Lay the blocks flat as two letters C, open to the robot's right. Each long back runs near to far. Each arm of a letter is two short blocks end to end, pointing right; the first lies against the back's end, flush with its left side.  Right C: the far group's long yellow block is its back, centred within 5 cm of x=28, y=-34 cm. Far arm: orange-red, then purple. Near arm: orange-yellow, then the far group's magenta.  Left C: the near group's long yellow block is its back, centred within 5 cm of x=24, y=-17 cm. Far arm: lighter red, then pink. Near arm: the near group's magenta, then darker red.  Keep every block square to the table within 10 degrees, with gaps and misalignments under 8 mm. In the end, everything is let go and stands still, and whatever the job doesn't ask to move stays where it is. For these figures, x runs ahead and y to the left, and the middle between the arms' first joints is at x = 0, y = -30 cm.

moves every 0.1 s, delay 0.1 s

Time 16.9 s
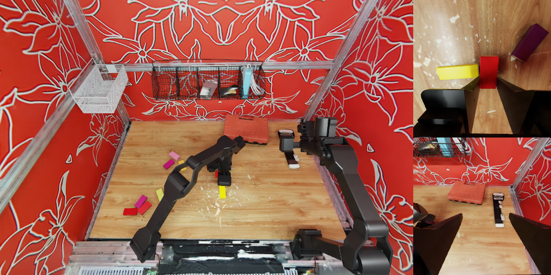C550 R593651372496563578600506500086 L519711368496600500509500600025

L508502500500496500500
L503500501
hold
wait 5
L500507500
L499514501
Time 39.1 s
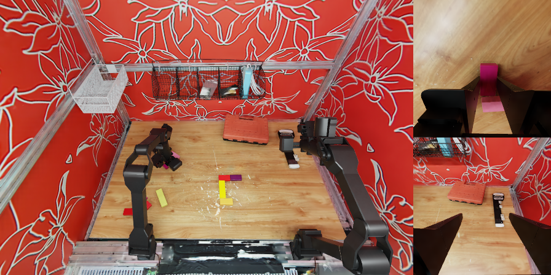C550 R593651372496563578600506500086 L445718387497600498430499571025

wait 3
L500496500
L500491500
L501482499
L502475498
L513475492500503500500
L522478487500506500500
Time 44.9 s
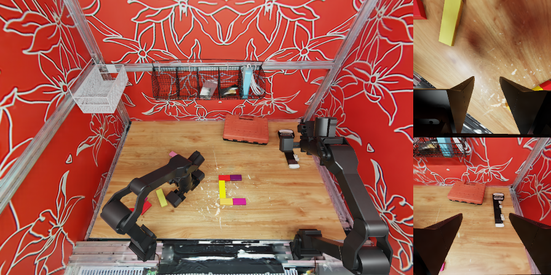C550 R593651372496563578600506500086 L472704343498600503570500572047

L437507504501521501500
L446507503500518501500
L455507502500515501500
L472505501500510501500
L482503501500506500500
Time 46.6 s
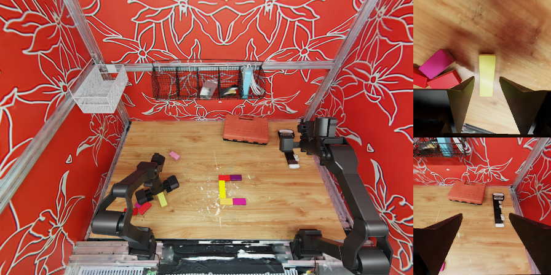C550 R593651372496563578600506500086 L444716345499600503590499543047

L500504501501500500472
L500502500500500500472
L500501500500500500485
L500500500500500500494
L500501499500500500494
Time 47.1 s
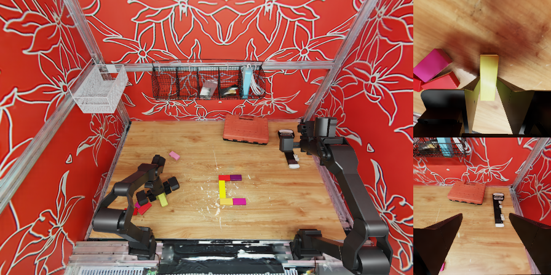C550 R593651372496563578600506500086 L444718345499600504590499543025

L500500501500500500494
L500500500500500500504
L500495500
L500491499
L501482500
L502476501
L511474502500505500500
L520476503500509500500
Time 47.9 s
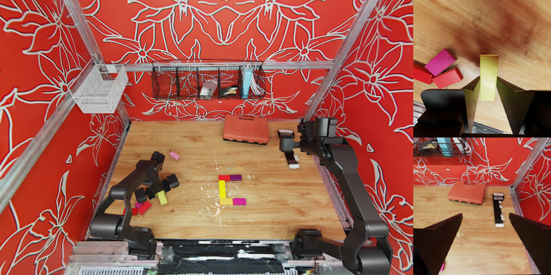C550 R593651372496563578600506500086 L445710345499600504591499542025

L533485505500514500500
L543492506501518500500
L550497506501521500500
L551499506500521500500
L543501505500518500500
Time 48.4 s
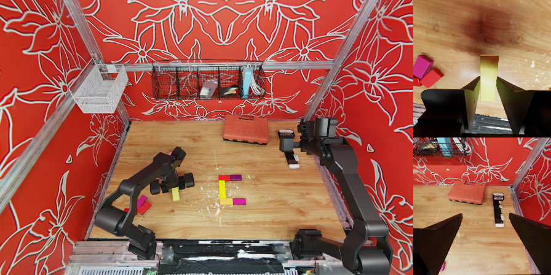C550 R593651372496563578600506500086 L465705348500600504599499514025

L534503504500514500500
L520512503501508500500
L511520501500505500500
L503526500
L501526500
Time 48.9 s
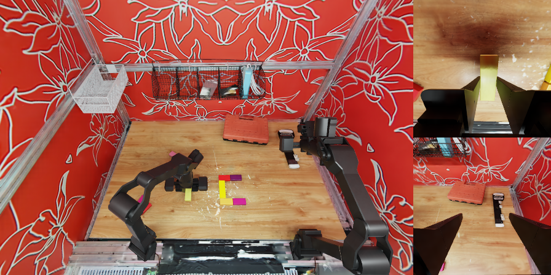C550 R593651372496563578600506500086 L478711349501600504600499497025

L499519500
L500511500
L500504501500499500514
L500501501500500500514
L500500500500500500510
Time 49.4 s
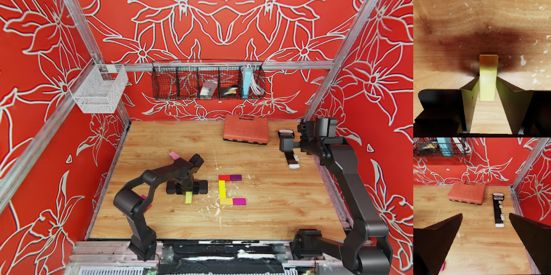C550 R593651372496563578600506500086 L478718349501600504600499496035

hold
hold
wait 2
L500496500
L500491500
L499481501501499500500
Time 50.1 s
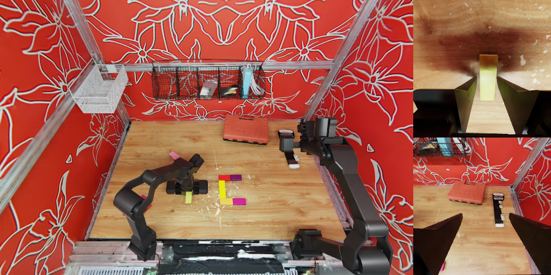C550 R593651372496563578600506500086 L478717349501600504600499496037

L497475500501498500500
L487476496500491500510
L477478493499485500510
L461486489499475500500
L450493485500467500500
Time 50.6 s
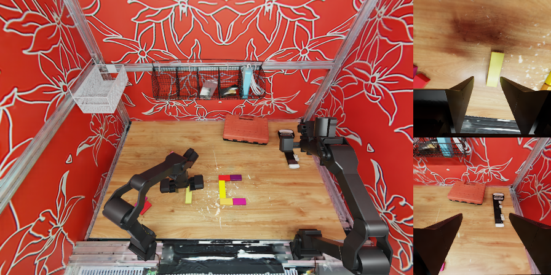C550 R593651372496563578600506500086 L471706347500600504599500512048

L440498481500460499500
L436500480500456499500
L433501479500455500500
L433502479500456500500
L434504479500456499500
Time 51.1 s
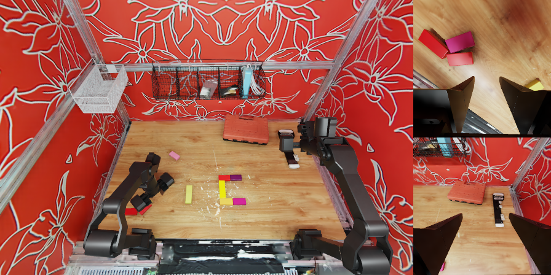C550 R593651372496563578600506500086 L438705337497600503567500574047

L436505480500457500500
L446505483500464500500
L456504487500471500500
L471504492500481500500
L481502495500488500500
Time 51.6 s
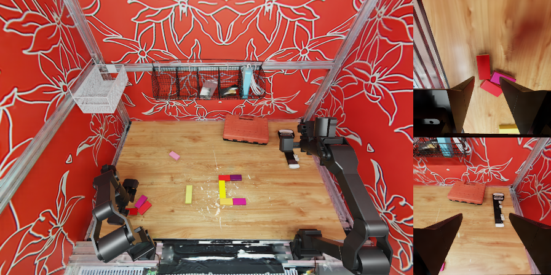C550 R593651372496563578600506500086 L410707327497600501511500599047

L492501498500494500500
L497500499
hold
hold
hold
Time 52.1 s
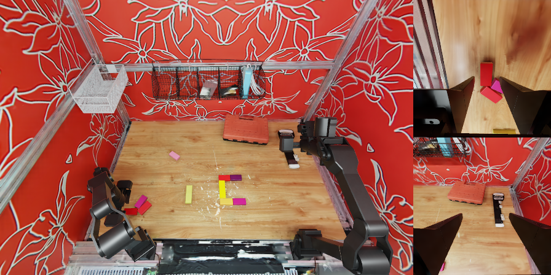C550 R593651372496563578600506500086 L406708326497600500502500600047

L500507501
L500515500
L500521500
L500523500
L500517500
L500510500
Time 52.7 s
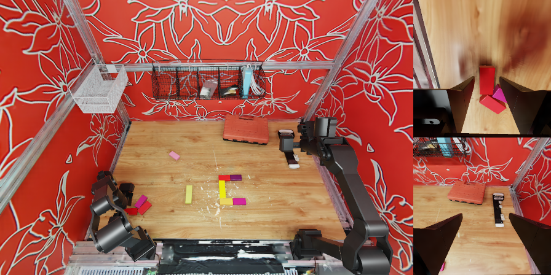C550 R593651372496563578600506500086 L406716326496600501502500600047

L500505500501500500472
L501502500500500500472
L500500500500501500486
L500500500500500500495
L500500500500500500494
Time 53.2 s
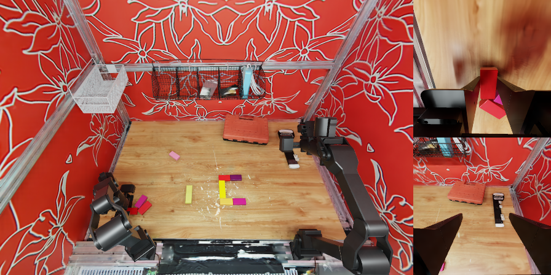C550 R593651372496563578600506500086 L407718326497600501502499600025

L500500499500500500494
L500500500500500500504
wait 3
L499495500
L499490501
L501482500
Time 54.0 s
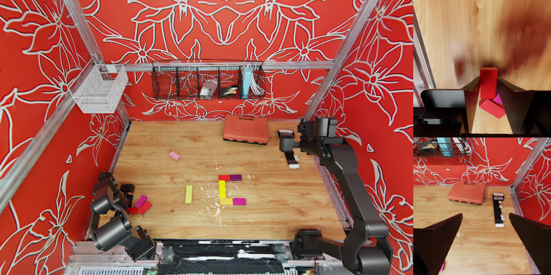C550 R593651372496563578600506500086 L406717326496600501502499600025

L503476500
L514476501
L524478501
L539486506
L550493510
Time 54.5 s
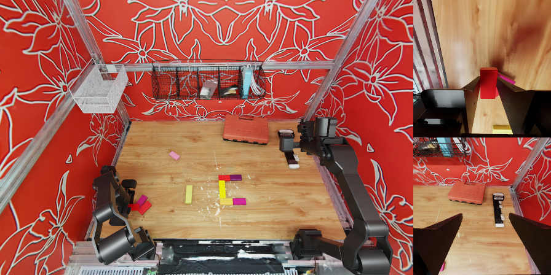C550 R593651372496563578600506500086 L413706327496600501503499600025

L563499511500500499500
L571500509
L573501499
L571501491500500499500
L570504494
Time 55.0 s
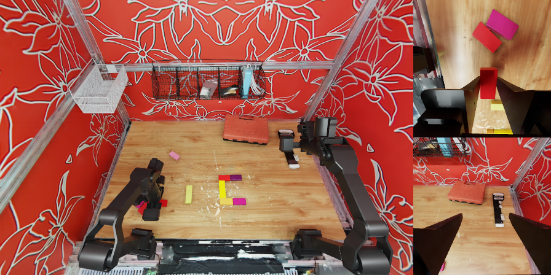C550 R593651372496563578600506500086 L446705330496600500503500600025

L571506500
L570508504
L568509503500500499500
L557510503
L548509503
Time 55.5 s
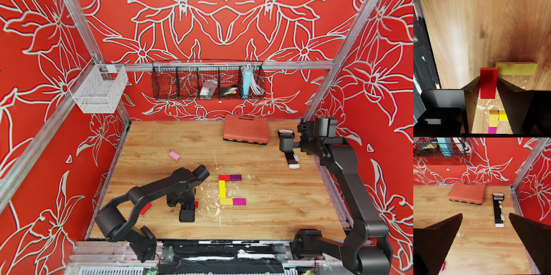C550 R593651372496563578600506500086 L480709330495600501503499600025

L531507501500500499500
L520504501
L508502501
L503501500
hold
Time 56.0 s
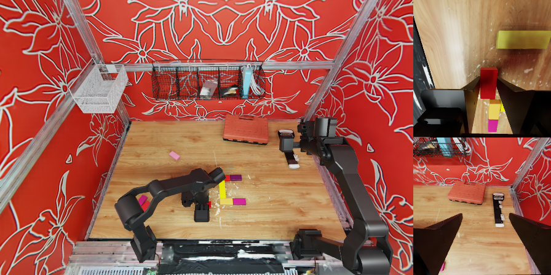C550 R593651372496563578600506500086 L491712331496600501504499600025

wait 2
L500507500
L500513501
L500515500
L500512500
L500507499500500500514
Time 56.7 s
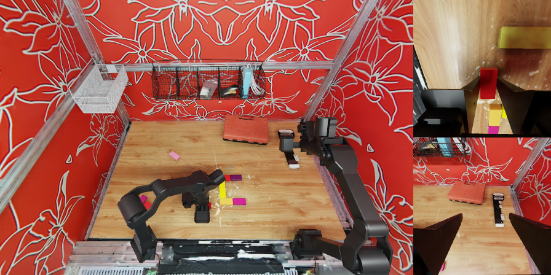C550 R593651372496563578600506500086 L492716331496600501504499600025

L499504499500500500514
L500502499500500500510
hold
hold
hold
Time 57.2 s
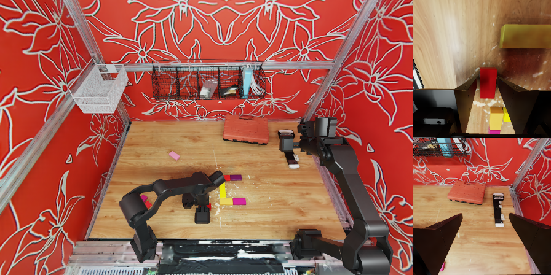C550 R593651372496563578600506500086 L492718331496600501504499600038

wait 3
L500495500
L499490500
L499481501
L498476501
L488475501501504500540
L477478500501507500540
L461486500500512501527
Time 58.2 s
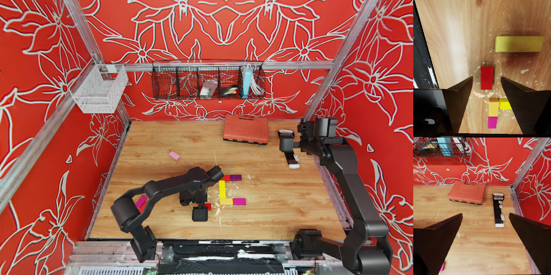C550 R593651372496563578600506500086 L488708331496600501506499600063

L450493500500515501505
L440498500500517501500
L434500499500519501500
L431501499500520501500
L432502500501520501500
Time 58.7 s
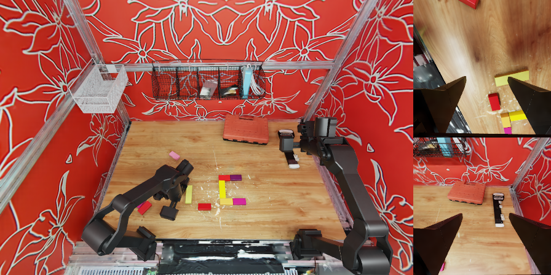C550 R593651372496563578600506500086 L461705332496600502533499594079

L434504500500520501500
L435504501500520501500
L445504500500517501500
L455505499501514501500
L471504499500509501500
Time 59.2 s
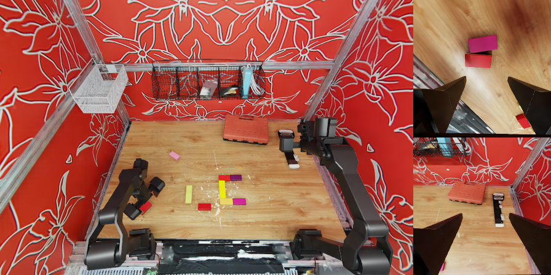C550 R593651372496563578600506500086 L431707332497600503562500579079

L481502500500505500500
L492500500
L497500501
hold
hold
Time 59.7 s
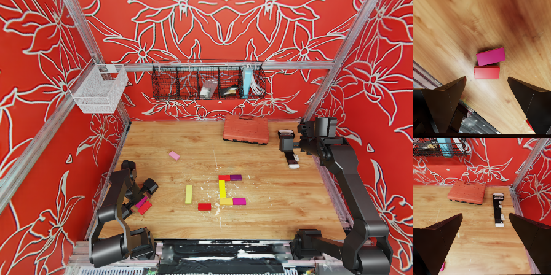C550 R593651372496563578600506500086 L425708332498600503567499574079

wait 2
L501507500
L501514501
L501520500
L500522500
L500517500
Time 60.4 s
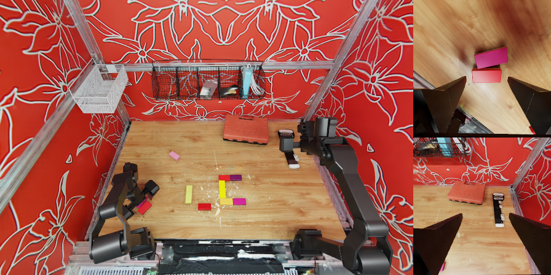C550 R593651372496563578600506500086 L425714332498600503567499574079

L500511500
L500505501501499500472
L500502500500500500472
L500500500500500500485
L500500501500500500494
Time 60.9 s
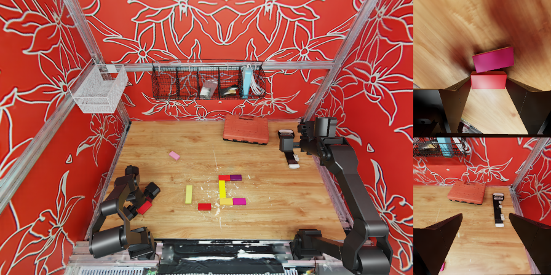C550 R593651372496563578600506500086 L425718332498600503566499575057

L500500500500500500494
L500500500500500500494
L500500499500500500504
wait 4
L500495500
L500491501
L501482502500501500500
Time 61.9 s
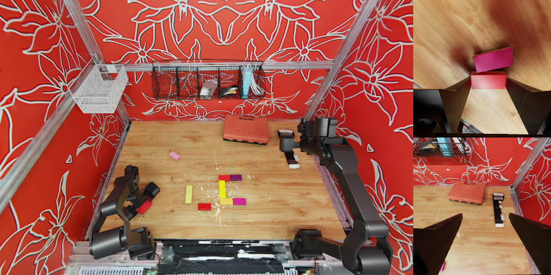C550 R593651372496563578600506500086 L425717332498600503566499575057

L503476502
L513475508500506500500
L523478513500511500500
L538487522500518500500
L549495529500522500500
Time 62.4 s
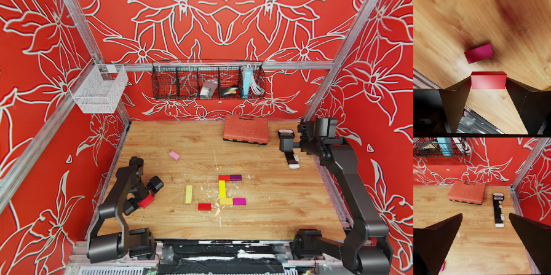C550 R593651372496563578600506500086 L432706337498600503575499567057

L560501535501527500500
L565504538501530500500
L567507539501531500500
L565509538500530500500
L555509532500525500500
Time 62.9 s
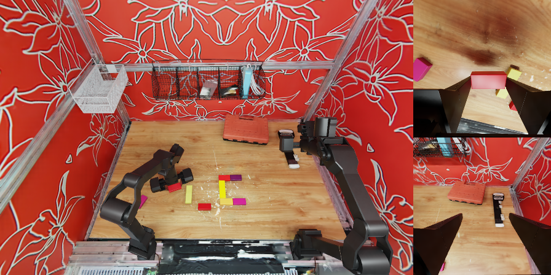C550 R593651372496563578600506500086 L464708355500600504597499524057

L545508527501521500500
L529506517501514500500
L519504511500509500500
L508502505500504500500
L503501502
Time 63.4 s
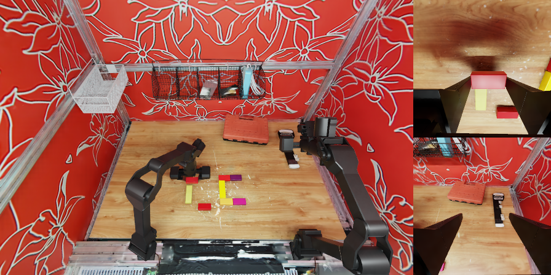C550 R593651372496563578600506500086 L481712365501600503600499497057

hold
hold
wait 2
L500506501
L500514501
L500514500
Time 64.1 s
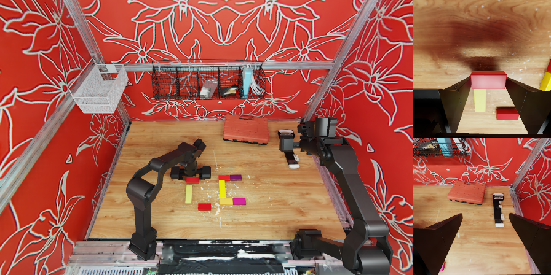C550 R593651372496563578600506500086 L482713365501600504600499496057

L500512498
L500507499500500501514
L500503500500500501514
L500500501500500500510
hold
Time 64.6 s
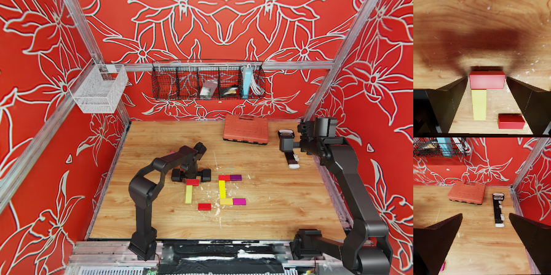C550 R593651372496563578600506500086 L482718364501600503600499495071

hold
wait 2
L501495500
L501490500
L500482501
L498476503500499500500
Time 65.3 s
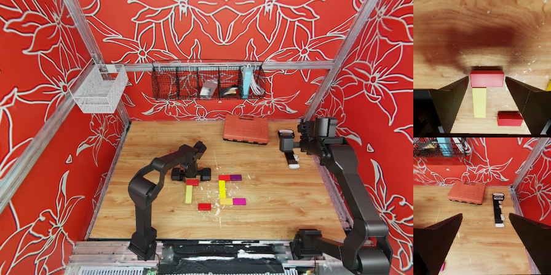C550 R593651372496563578600506500086 L482715365501600503600499495069

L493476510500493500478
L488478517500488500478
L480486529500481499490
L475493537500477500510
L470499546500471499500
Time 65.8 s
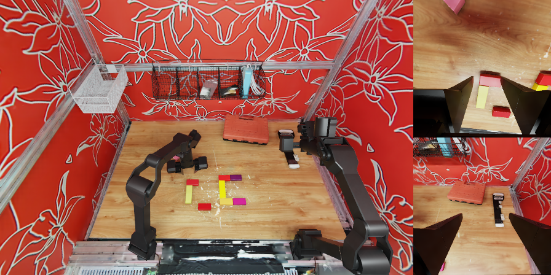C550 R593651372496563578600506500086 L475705374500600504599499515048

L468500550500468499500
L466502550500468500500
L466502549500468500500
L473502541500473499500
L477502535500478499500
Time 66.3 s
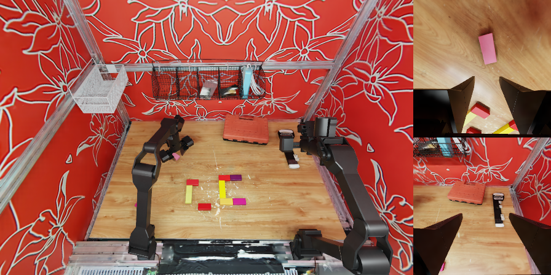C550 R593651372496563578600506500086 L458707397498600503577499564046

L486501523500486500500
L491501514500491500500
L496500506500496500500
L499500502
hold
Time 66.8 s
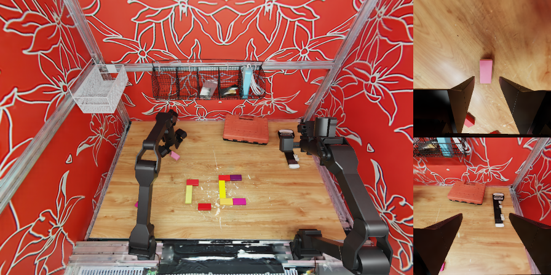C550 R593651372496563578600506500086 L452707406498600503564499577046

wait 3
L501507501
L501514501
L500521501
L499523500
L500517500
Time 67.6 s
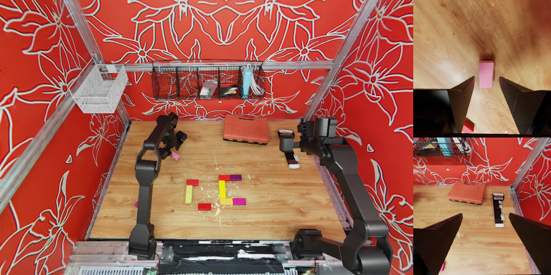C550 R593651372496563578600506500086 L452713406498600503564499577046

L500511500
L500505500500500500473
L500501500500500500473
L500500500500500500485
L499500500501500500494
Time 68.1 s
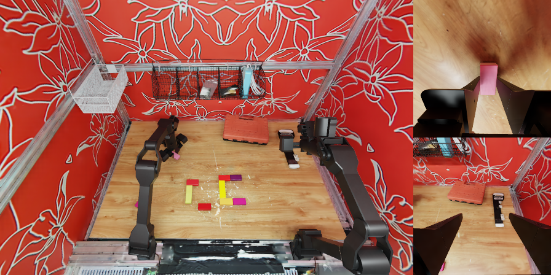C550 R593651372496563578600506500086 L452717405498600503564500577025

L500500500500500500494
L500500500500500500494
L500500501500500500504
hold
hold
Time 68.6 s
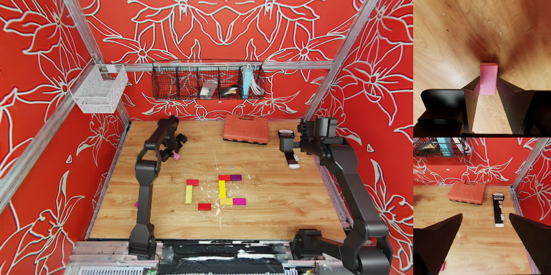C550 R593651372496563578600506500086 L452717405498600503564499577025

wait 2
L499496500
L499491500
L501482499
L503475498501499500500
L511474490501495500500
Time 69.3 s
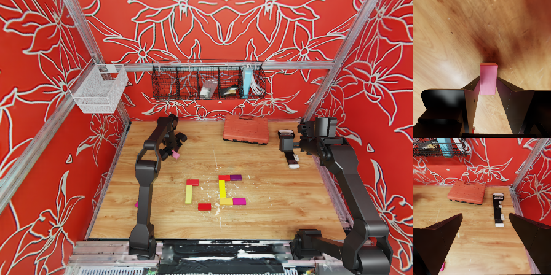C550 R593651372496563578600506500086 L452713405498600502564500577025

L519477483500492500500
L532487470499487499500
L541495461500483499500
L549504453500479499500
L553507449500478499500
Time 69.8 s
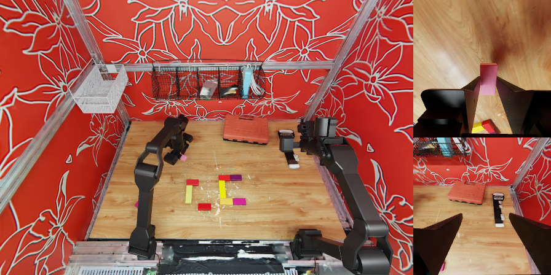C550 R593651372496563578600506500086 L465705392497600502546499589025

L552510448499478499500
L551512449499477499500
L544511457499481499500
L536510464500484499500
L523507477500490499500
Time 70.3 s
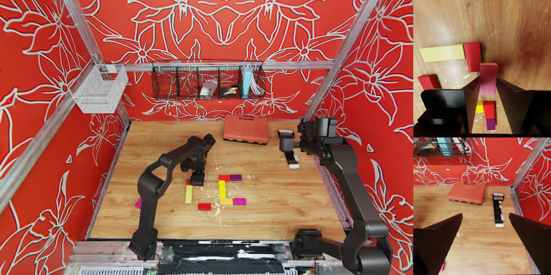C550 R593651372496563578600506500086 L489710367496600501512500599025

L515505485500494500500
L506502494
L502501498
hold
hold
